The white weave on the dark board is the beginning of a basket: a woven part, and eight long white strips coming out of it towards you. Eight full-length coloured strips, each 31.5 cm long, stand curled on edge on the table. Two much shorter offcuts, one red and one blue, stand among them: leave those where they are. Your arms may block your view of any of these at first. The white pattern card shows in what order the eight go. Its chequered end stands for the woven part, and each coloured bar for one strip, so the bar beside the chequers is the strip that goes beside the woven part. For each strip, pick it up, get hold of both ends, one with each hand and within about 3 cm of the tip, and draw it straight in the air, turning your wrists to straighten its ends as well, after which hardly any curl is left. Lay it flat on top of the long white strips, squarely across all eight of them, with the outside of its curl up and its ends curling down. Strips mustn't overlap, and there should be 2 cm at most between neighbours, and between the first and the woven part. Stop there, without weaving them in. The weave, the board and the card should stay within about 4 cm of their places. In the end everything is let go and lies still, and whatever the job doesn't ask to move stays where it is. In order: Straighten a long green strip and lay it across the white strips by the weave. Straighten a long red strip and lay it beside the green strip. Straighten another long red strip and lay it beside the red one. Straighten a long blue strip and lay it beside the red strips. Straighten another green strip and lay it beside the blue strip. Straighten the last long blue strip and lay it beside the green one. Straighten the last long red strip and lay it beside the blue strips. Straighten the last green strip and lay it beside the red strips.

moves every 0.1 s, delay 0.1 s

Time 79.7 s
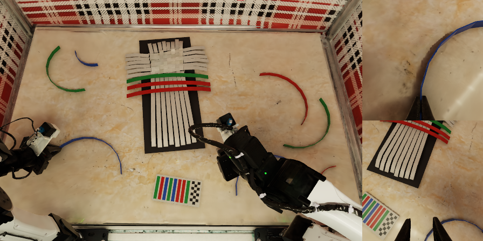C567 R529677306472578556589500545031 L406715317545576547572500431001

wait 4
L500488499498500499500
L500475499496500497500
L500453499494499495500
L498433502494499494500
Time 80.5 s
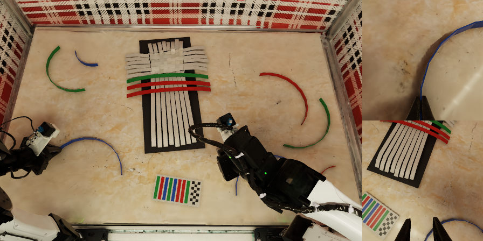C567 R529677306472578556589500545031 L406711316547576544572495431001

L511426498496497496500
L528429491496494495500
L545452485495493495500
L551471487495492495500
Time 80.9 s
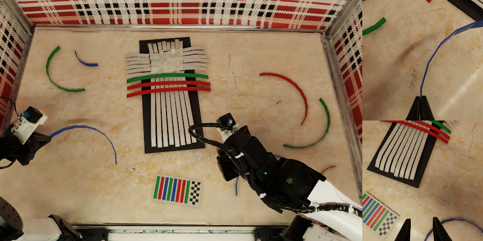C567 R529677306472578556589500545031 L409690317546576546574496433001

L550488488495491495500
L533496491495491496500
L527495497498490499500
L528495500500490501500
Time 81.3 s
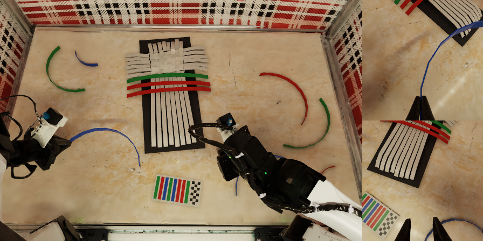C567 R529677306472578556589500545031 L424688312548576544576488436001

L537496499500491502500
L525494502501491502500
L522494504502489502500
L524495505502487502500
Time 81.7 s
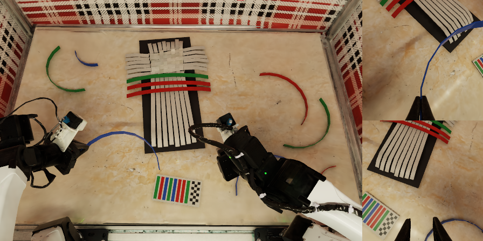C567 R529677306472578556589500545031 L436689310547577544578487439001

L534495502502488502500
L522492506503488502500
L520492509504486502500
L523493509504485502500
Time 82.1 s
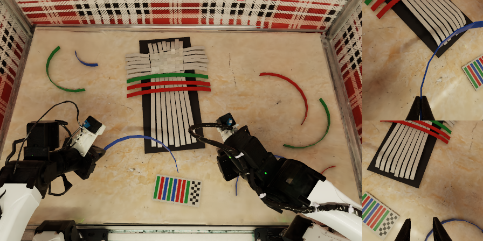C567 R529677306472578556589500545031 L448690307544578543580487441001

L534492506505487501500
L522489510506486500500
L520488513507484500500
L522488513507483500500
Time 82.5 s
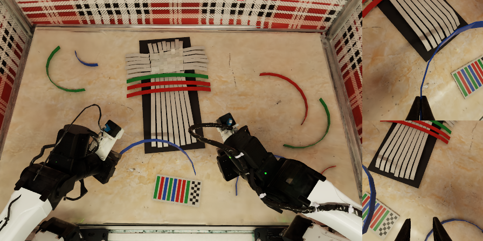C567 R529677306472578556589500545031 L459691304541580544582488444001

L528489510507486499500
L524488513507486498500
L513484517508486497500
L512482518509487497500
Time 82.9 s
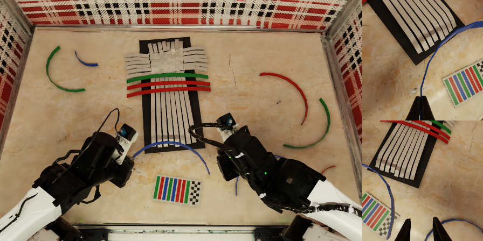C567 R529677306472578556589500545031 L468693302538582543584489447001

L513479517510489497500
L516478515509492496500
L515476516510492496500
L514475517510492495500
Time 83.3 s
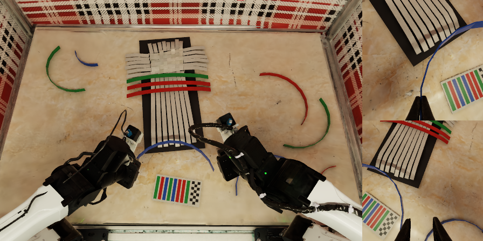C567 R529677306472578556589500545031 L471694301534583545587491452001

L514476516510493495500
L513476516509493495500
L514476515509494495500
L513476515509494495500
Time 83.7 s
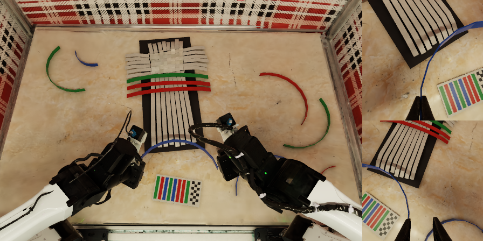C567 R529677306472578556589500545031 L474694301533582546588491453001

L510476515509495495500
L507477516509495495500
L506477515509495495500
L507477515509496495500
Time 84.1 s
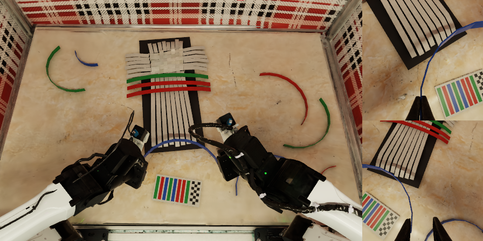C567 R529677306472578556589500545031 L474694301532582547588491454001

L506477515509496496500
L506480513508497496500
L504486508505498497500
L501493503503499498500
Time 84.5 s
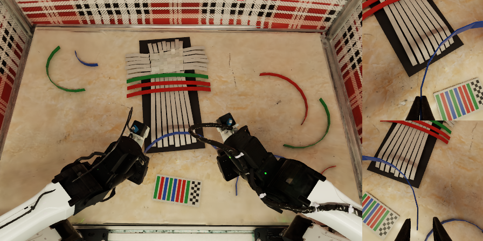C567 R529677306472578556589500545031 L476689305533578553590491456001

L500497501
hold
hold
L500502499
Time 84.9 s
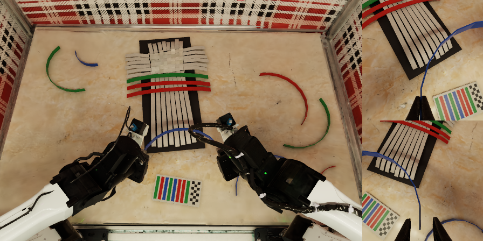C567 R529678306472578556589500545031 L476688306534576555590491457001

L500502499
L500502499
L500502499
L500502499
L500502499
L500502499
hold
L500502499
L500501499
L500502499
L500502499
L500502499
L500502499
R499506500499499498500
R499513500499499496500
R498517500498499495500
R499518500498499495500
R501515501499500496500
R502512501500500496500
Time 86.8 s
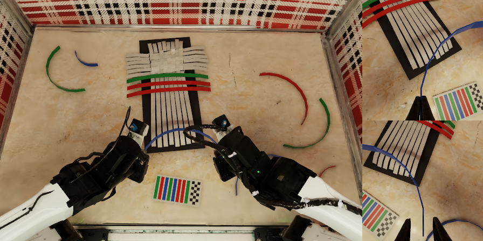C567 R528682306475581554589498546031 L476688306534576555590491457001

R502508500500500497482
R503505500501500498482
R504504501501501498490
R504503500
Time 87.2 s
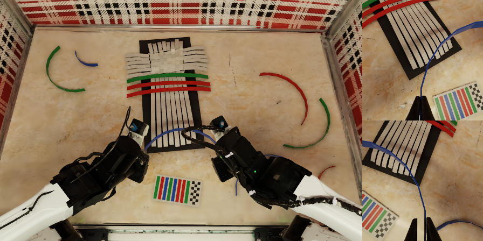C567 R528683306475581553589497546014 L476688306534576555590491457001

R504502501
R504502501
R504502501501501498487
R503502500500500498487
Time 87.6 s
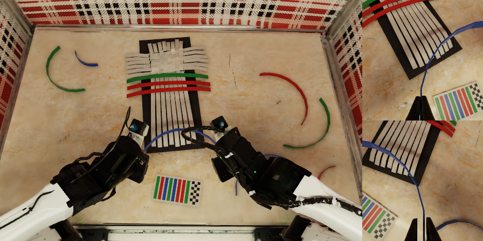C567 R528684306476581554589496546003 L476688306534577555590491457001

R502501500
hold
hold
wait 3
R506503500500493500500 L494502500501507501500
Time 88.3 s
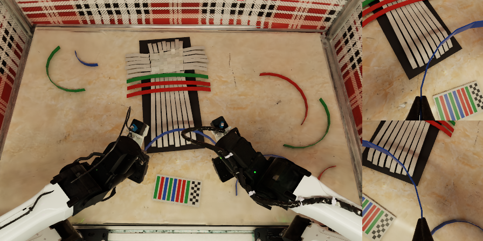C567 R528684307476581554589495546000 L476688305534577554590491457001

R512505500499485500500 L489504500502515502500
R513506500499478501500 L486505501503521502500
R513504500500475501500 L487502501505525503500
R510506498500472500500 L489503500505527504500
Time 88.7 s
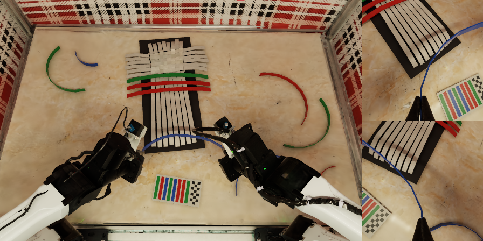C567 R532685307467581549581497559000 L473690306542576549582491444001

R510509496500471499500 L489506498505528505500
R508510496500471498500 L490506497505529505500
R508511495500471498500 L491507497504529505500
R508512494500472497500 L493508497504528505500
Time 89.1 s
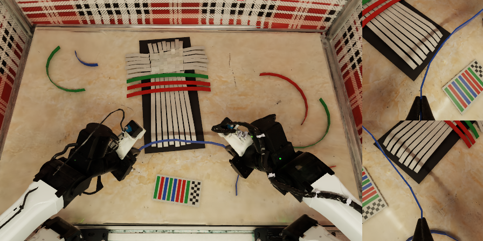C567 R534686308455580541565498576000 L471690307553574541567494426001

R507512494499472498500 L493507496504528506500
R506510494499472498500 L493504497504527506500
R506509495500472498500 L492502498504527506500
R510509496500473497500 L489503499503527507500
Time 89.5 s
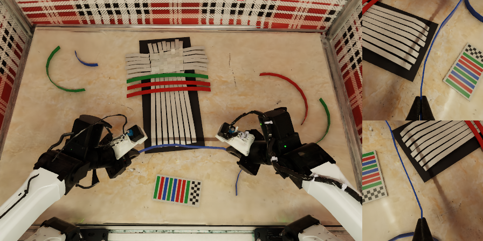C567 R535690308444579525539498592000 L470693306561575526542498409001

R514512495499474495500 L486506498502527508500
R517514494498474493500 L484508496501526510500
R519515493498475491500 L482510494500526511500
R521516491497475490500 L479511492499525512500
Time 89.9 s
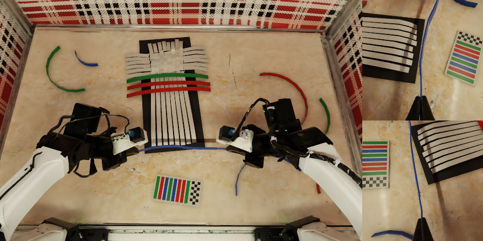C567 R535692310439579511513496599000 L470694308564576512515503401001

R524518489496476488500 L477512491498525513500
R531522489495488485500 L470516490496512517500
R539527488495501482500 L463520488495500520500
R546530488495512479500 L455523487495488523500
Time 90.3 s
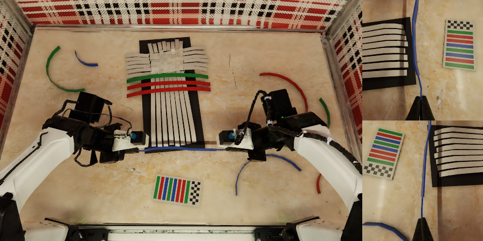C567 R535693310438578501493493599000 L470695309563577502496507400001

R553535489494520476500 L448527488494481526500
R554532492494520475500 L448526490494481526500
R554530495494519474500 L448526494494482527500
R548529509496517476500 L450526506497484526500
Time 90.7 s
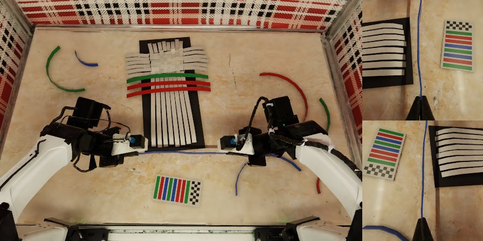C567 R535695308436577504496491600000 L470696307564576505500507400001

R542528522500515478500 L451525517502485524500
R536526534504513481500 L453523528506486522500
R530524541507512483500 L455522534508486519500
R527522542508511485500 L459521535508488516500
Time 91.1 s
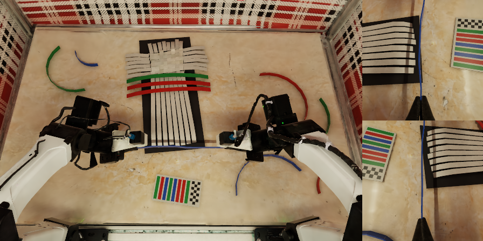C567 R534696315435575510498485599000 L468696313563576514504515401001

R522518546510510487500 L463517537510489514500
R517514548512509490500 L467514539511490512500
R514511546512508491500 L471511538511491511500
R509508547513506494500 L476508539513493508500
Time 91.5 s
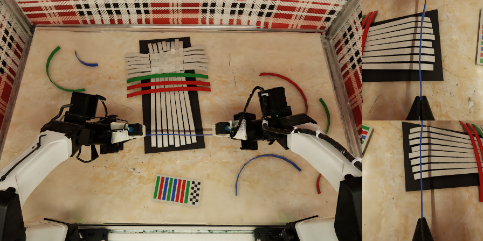C567 R532698326435573519499475597000 L467698323562574524507526404001

R502504548514503497500 L481504542514494506500
R500502545513502498500 L483501539514495504500
R496502546515501499500 L486501541515496503500
R492501548517500501500 L489500544517497502500
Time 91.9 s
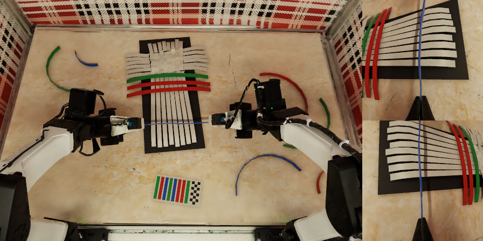C567 R530700337434570526498464593000 L464700332561571534509537407001

R491501545516500502500 L491501541516497501500
R491503545516500502500 L491503543517497501500
R492502544516500502500 L491502541517497501500
R493503542516500502500 L491503539517497501500
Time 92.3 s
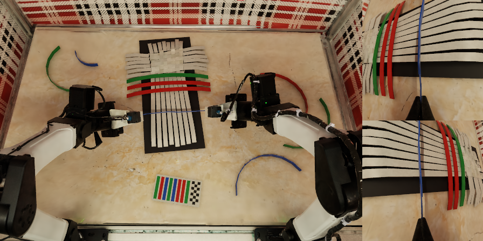C567 R528703349433566535498452588000 L462704342560567545511548413001

R494503537514500502500 L492501534515497501500
R496499527511500501500 L494498525512498501500
R497498524509500501500 L495498521510499500500
R497499522508500501500 L495499519509499500500
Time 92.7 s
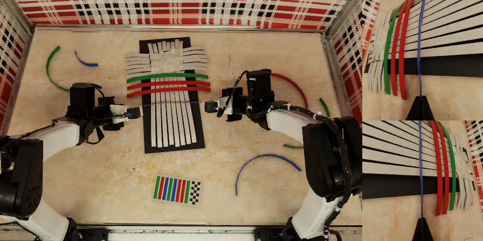C567 R526705356433562541498443582000 L461706350558562553513557419001

R497501521507500501500 L495502517508499500500
R497502517506500501500 L496502514507499500500
R498501516506500501500 L496500513506499500500
R498500516506500501500 L496500512506499500500
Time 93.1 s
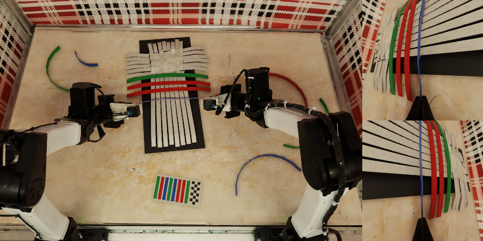C567 R526707360433559544498439579000 L460707353558559557513562422001

R498501516505500501500 L496501512505499500500
R498502514504500501500 L497502511505500500500
R499500511503500501500 L497500509504500500500
R499499509503500501500 L498498507503500500500
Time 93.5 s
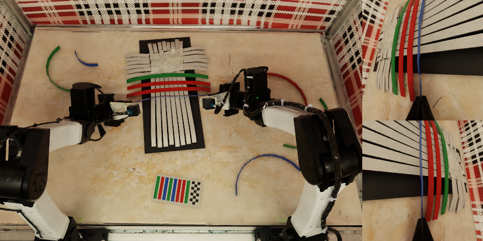C567 R525708362432558545498437578000 L460709355557557559514564424001

R499498507 L498497505
R500498507 L498497505
R500499506 L498497504
R500499506 L498498504
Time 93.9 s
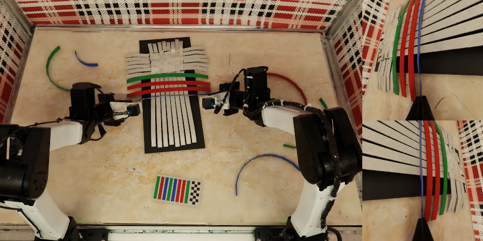C567 R525708363432557546498436577000 L460709356557557559514564425001

R500499505 L498498504
R501499503 L499498503
R501500502 L500498503
L500498503
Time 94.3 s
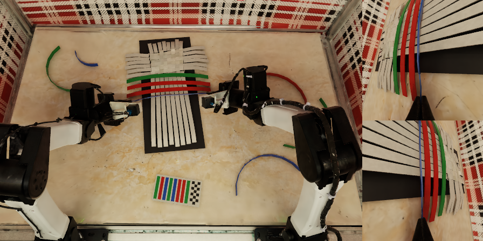C567 R525707364432556546498435576000 L459708356557557560514565425001

L500498502
hold
hold
hold
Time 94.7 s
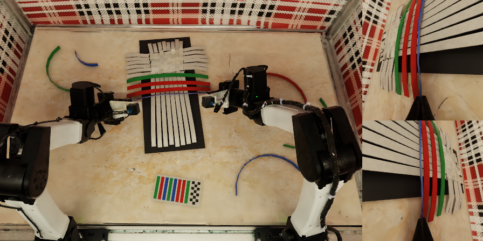C567 R525707364432556547498435576000 L459708357557556560514566426001

R501504502 L500502503
R502508504 L500505506
R502510503 L501507506
R502509502 L501507503
R501504501 L500504501
R501503500 L500502500
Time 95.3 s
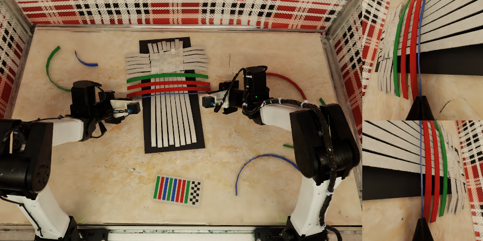C567 R525710366431556547498435576000 L460710358557556560514566426001

R501504499 L500502500
R501504499 L500503499
R501504499499501500526 L500503499500500500526
R501504499499501500526 L500503499500500500526
